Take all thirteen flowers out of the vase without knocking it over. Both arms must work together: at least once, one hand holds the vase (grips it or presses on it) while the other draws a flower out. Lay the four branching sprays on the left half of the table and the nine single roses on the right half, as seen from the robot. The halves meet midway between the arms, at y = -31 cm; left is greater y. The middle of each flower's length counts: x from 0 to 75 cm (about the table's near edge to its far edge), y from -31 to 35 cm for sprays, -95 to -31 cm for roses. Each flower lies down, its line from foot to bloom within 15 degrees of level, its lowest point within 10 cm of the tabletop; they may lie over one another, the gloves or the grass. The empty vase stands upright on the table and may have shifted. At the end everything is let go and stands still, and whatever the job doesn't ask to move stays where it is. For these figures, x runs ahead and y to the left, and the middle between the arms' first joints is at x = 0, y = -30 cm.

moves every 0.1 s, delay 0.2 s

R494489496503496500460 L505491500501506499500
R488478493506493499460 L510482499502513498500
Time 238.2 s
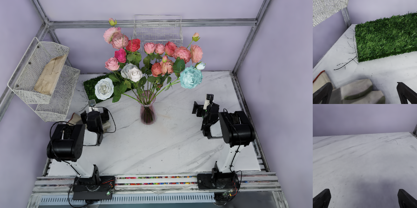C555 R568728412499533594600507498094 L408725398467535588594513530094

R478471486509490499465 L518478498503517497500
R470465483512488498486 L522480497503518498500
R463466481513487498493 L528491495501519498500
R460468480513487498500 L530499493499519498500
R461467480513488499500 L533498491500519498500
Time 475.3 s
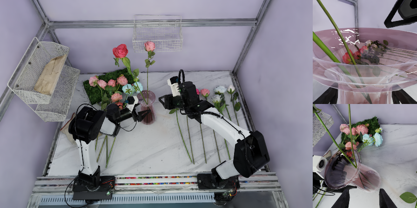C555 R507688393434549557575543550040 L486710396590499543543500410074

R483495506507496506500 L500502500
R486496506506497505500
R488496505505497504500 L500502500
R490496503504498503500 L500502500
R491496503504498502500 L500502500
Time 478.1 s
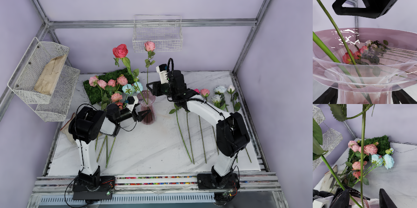C555 R490685412428539558569547554040 L486710396590499543543500410074

R481490518504501503500 L500502500
R484491516504502503500 L500502499
R492490512503502502500 L500502500
R497487510503502502500 L500502499
R499484508503502502480 L500502500
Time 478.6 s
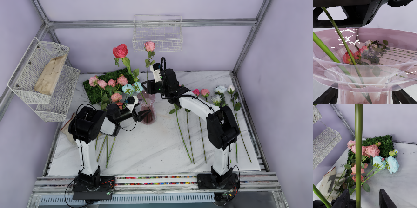C555 R483689416427539556569548555040 L486710396590499543543500410074

R500485507503502502480 L500502500
R500487506503502502489 L500502500
R500488506503502501500 L500502500
R500490505503502501500 L500502500
R500492504 L500502500
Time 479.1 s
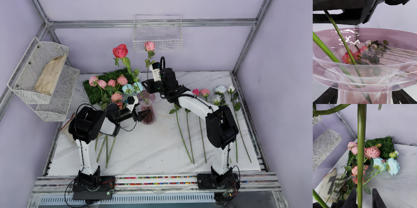C555 R483687417427538557568548555021 L486710396590499543543500410074

R500498502501501500480 L500502500
R500500501500500500480 L500502500
R500500500500500500494 L500502499
R501502501 L500502499
R501502500 L500502499
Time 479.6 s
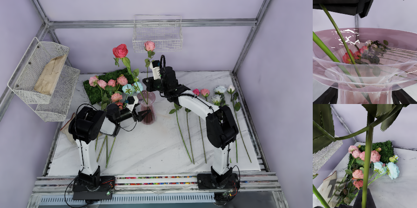C555 R482684418428536559569547555001 L486710396590499543543500410074

R501502500 L500502499
R500490505 L500502499
R500479509 L500502499
R500465514 L499502499
R500458515 L500502499
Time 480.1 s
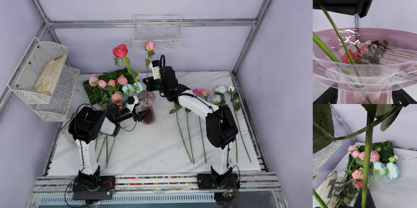C555 R481680420428535559569547556001 L486710396590499543543500410074

R504452515500499501500 L500502499
R509450514501499502500 L500502499
R515449508503499504500 L500502499
R518445504506499506500 L500502499
R522443498508499508500 L500502499
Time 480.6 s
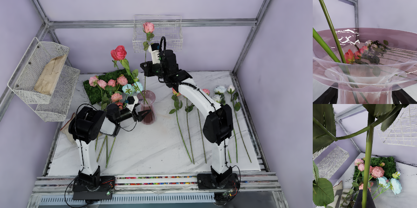C555 R483656427426527561566548558001 L486710396590499543543500410074

R526438493510499509500 L500502499
R532432484512499511500 L500502499
R538419476516499513500 L500502499
R530426475516499511500 L500502499
R531429469517498512500 L500502499
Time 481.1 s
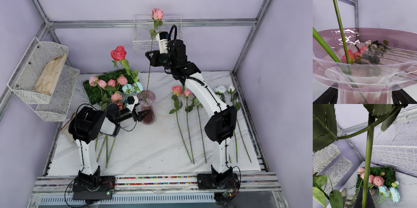C555 R491643428425518564563550559001 L486710396590499543543500410074

R532440467515497512500 L500502499
R523463474509496508500 L500502499
R514473481507497506500 L500502499
R505481486505497503500 L500502499
R502490489503497502500 L500502499
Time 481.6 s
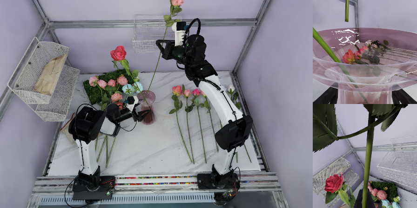C555 R502624421425498566558547567001 L486710396590499543543500410074

R502492489502497501500 L500502499
R502492489502498501500 L500502499
R502492490 L500502499
R502491491 L500502499
R503492495 L500502499
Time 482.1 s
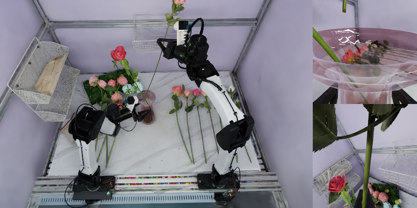C555 R502623420424497565556547568001 L486710396590499543543500410074

R501497498 L500502499
R500503501 L500502499
R499505502 L500502499
R500504503 L500502499
R500503502 L500502499
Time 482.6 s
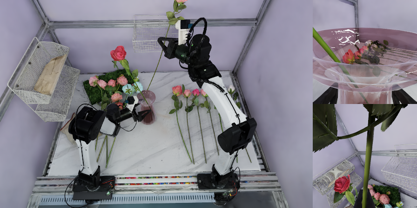C555 R503621418423495564555546569001 L486710396590499543543500410074

R500502502 L500502499
R499502502 L501502499
R499502502 L500502499
R500502502 L500502499
R500502502 L500502499
R503502502496501497500 L501502499
R506501502492503495500 L500502499
R515510502487505492500 L500502499
R522524503483508490500 L500502499
R528544507480509488500 L500502499
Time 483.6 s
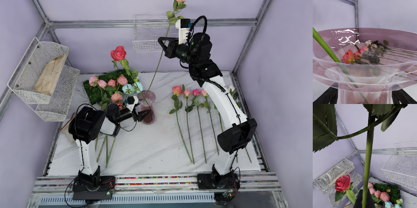C555 R505618416424500565557548566001 L486710396590499543543500410074

R531553506479510487500 L500502499
R529548501482508488500 L500502499
R528546497484507489500 L501502499
R528543494486506489500 L500502499
R529540494487506489500 L500502499
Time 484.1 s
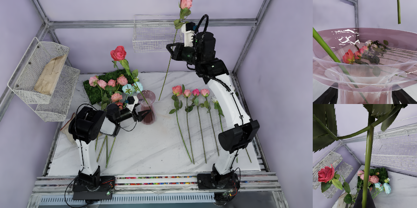C555 R514634419432524569568554549001 L486710396590499543543500410074

R529539494488505489500 L500502499
R528541494488505490500 L501502499
R527543494487505490500 L500502499
R526543494487504489500 L500502499
R526540495487504489500 L500502499
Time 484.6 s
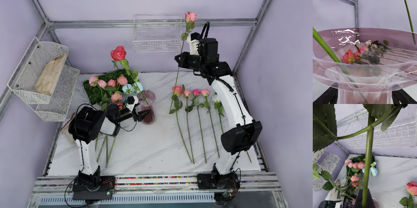C555 R524650419440543567577554534001 L486710396590499543543500410074

R526542495487504489500 L500502499
R526547496485504489500 L500502499
R525553497483503488500 L500502499
R524553498483503488500 L501502499
R524557499482503488500 L501502499
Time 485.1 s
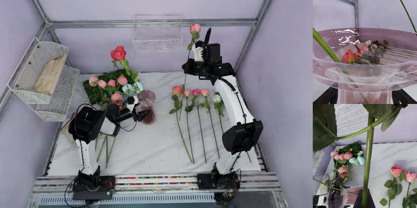C555 R535664418451561563585548520001 L486710396590499543543500410074

R525557499481503488500 L500502499
R524554498482503489500 L500502499
R524554497482503488500 L500502499
R524552496482503488500 L500502499
R523548496483503489500 L500502499
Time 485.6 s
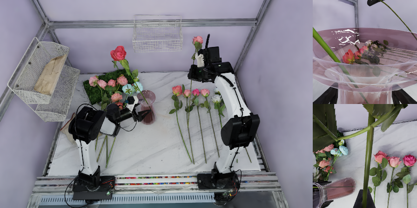C555 R543679419461575553591542507001 L486710396590499543543500410074

R525549496483503489500 L500502499
R525548496483503488500 L500502499
R524543496484503489500 L500502499
R523544496484503488500 L500502499
R524544496484503488500 L500502499
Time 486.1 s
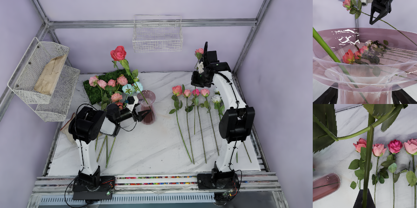C555 R551698419474589537595530494001 L486710396590499543543500410074

R524544495484503488500 L500502499
R524546495484503489500 L500502499
R523547494483503489500 L500502499
R523547494484503489500 L500502499
R521548493485502489500 L500502499
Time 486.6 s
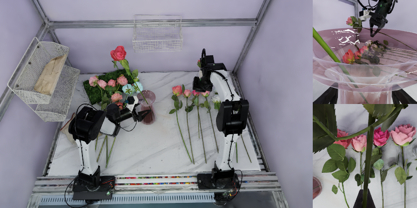C555 R558712419485596524597519486001 L486710396590499543543500410074

R518546492486502490500 L500502499
R516542492487502491500 L501502499
R512531492490501493500 L501502499
R510527493492501494500 L500502499
R508523494493501495500 L500502499
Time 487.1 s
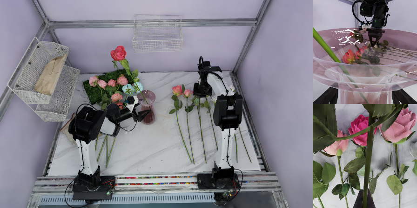C555 R563727419495599511598507482001 L486710396590499543543500410074

R508526493493501496500 L500502499
R507528492492501496500 L500502499
R506525491493501497500 L500502499
R506523490493501497500 L500502499
R506522490493501497500 L500502499
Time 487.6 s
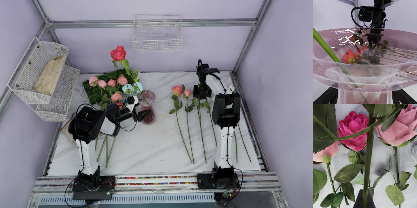C555 R564732420498599510598504481001 L486710396590499543543500410074

R506523490493501497500 L500502499
R505524489493501497500 L500502499
R505524488492501497500 L501502499
R505520489493501497500 L500502499
R505517490493501498500 L500502499
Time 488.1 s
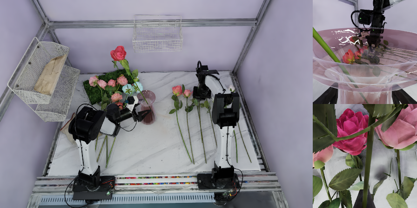C555 R564735420499600509598503481001 L486710396590499543543500410074

R504515489494501498500 L500502499
R504514489493501498500 L501502499
R504514489493501498500 L500502499
R504513489493501498500 L500502499
R504511491494501498500 L500502499
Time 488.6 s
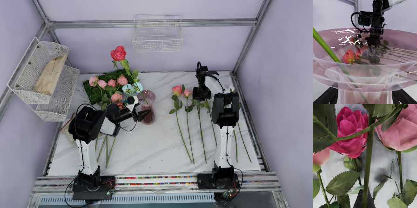C555 R564736420499600509598503481001 L486710396590499543543500410074

R503507492496501499500 L500502499
R502502494 L500502499
R501500496 L500502499
R501499497 L501502499
R500499498 L500502499
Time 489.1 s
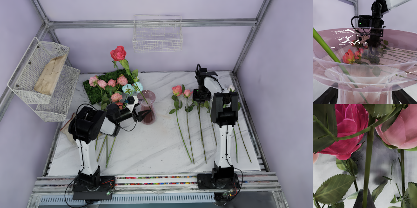C555 R565740418500600505598501480001 L486710396590499543543500410074

L500502499
L500502499
R500498501 L501502499
R500497501 L500502499
R500497501 L500502499
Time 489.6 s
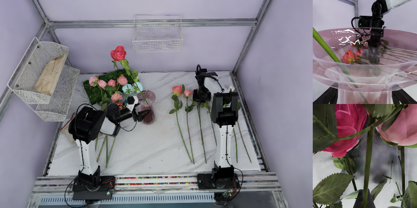C555 R565740417500600504598500480001 L486710396590499543543500410074

R500498501 L500502499
R499498501 L500502499
R499498501 L500502499
R499498501501500500526 L500502499
R499497501501500500526 L501502499
R499497501501500500518 L501502499
R499497501 L500502499
R499497501 L500502499
R500498501 L500502499
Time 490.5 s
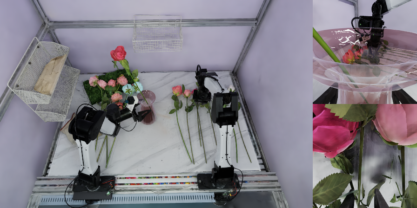C555 R565740417500600504598500480026 L486710396590499543543500410074

R499485501503498500500 L500502499
R498472501505496501500 L500502499
R494454499510492503500 L500502499
R490442496513489504500 L500502499
R482441493515485506500 L500502499
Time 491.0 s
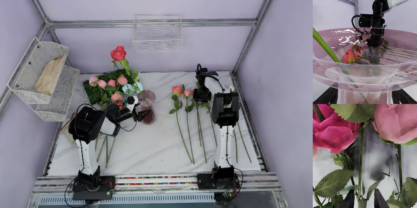C555 R565735418500600508598501481026 L486710396590499543543500410074

R476445494517483507500 L500502499
R468456492517481507514 L500502499
R461463494518480507514 L500502499
R456466496519480508507 L500502499
R454466498520480508500 L500502499
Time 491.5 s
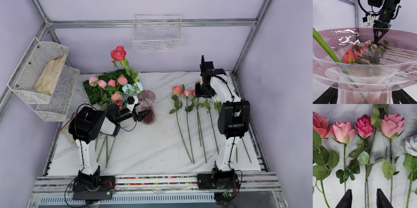C555 R559713412492596527600509498040 L486710396590499543543500410074

R451465498522481509500 L500502499
R448465498522481509500 L500502499
R448468497521482508500 L500502499
R449469499520483508500 L501502499
R455474500518486507500 L501502499
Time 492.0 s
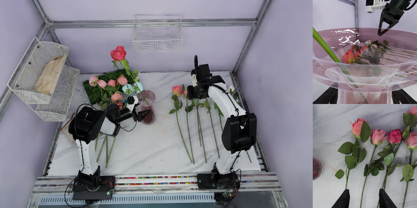C555 R543701406477587544597515521040 L486710396590499543543500410074

R456475499517487507500 L500502499
R456475498517487506500 L500502499
R454474496517487506500 L500502499
R454472495518487507500 L500502499
R455472494518488507500 L500502499
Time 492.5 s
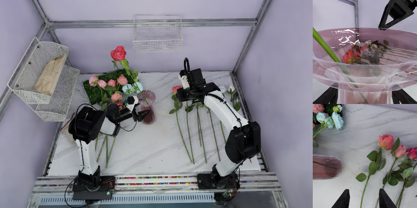C555 R526693400463576553590516540040 L486710396590499543543500410074

R458473495518489506500 L500502499
R457473495519488507500 L500502499
R457473494520487507500 L500502499
R464475497518489506500 L501502499
R464473497520488506500 L501502499
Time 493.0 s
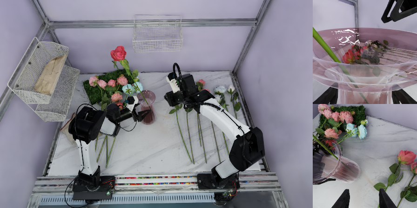C555 R511687394450565557582514556040 L486710396590499543543500410074

R465473497521488507500 L500502499
R471477498519489506500
R471478500519489507500 L500502499
R472478502519489507500 L500502499
R472480501518489507500 L500502499
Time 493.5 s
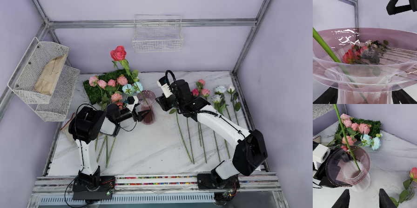C555 R502684391441554560575508566040 L486710396590499543543500410074

R476480501516490506500 L500502499
R478481504514491506500 L501502499
R480484505512492505500 L500502499
R480489505510493505500 L500502499
R479494505509493504500 L500502499
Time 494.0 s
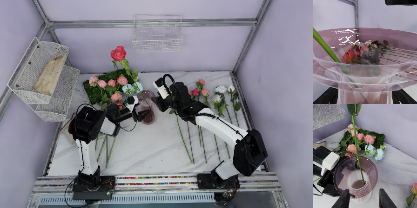C555 R497681391434544562569502572040 L486710396590499543543500410074

R479499505507493503500 L500502499
R479501506507493502500 L500502499
R481501505506493502500 L500502499
R484499503505494502500 L500502499
R486498502505495502500 L500502499
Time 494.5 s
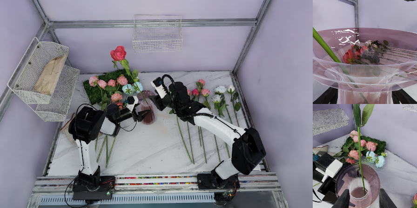C555 R494680392431539561567499575040 L486710396590499543543500410074

R487499502504496502500 L500502499
R488500502504496502500 L501502499
R488501502503496501500 L501502499
R491501501502497501500 L500502499
R494500501502498501500 L500502499
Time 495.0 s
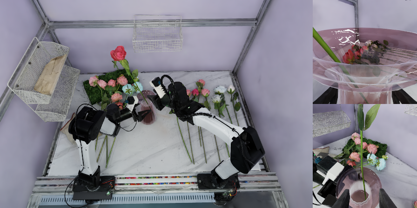C555 R492680393429536561565498576040 L486710396590499543543500410074

R497497500 L500502499
R499497500 L500502499
L500502499
L500502499
R501502500 L500502499
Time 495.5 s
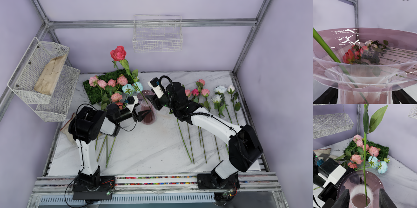C555 R490679393428534560563497577040 L486710396590499543543500410074

L500502499
L501502499
L501502499
R492496507 L500502499
R484491513498500500500 L500502499
R473489522 L500502499
R469487527498501500500 L500502499
R474491523 L500502499
R475500523497502500500 L500502499
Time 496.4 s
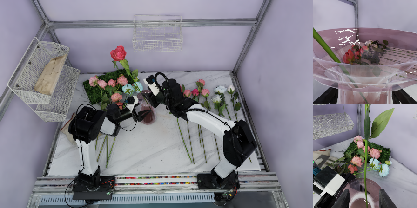C555 R483678398427535559562498579040 L486710396590499543543500410074

R475506524497502500500 L500502499
R475507525498503500500 L500502499
R478508523498503500500 L500502499
R485503517499503501500 L500502499
R489498514500503501500 L500502499
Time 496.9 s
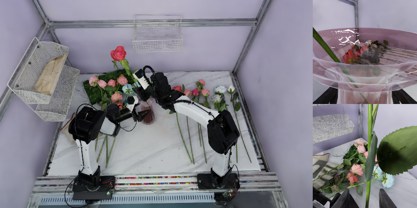C555 R471683407427537557561499579040 L486710396590499543543500410074

R495494510500503502500 L501502499
R497492508500503502500 L501502499
R499493506500503501481 L500502499
R499493505500503501481 L500502499
R499493505500503501489 L500502499
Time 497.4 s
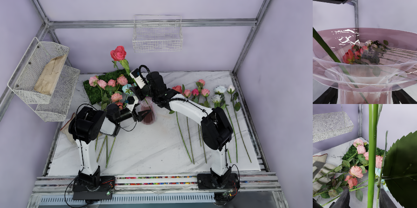C555 R469684409427537557561499579031 L486710396590499543543500410074

R500494505 L500502499
R500495504 L500502499
R501499503 L500502499
R501501501499501500480 L500502499
R501503500499500500480 L500502499
